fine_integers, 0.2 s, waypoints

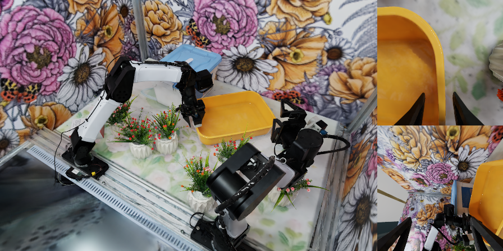R 375 -304 270, 80 60 9, 9 3 -100, 94. L 371 8 57, -10 -28 -95, -69 71 -14, 46. Camera -265 -341 810, 59 35 -73, 51 -86 0
37452,-30360,27007,-13744,6641,-7736,9415,37114,833,5678,10720,-27233,3405,4648

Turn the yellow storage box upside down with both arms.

37437,-30346,26991,-13805,6719,-7711,9500,37182,934,5703,10819,-27224,3355,312
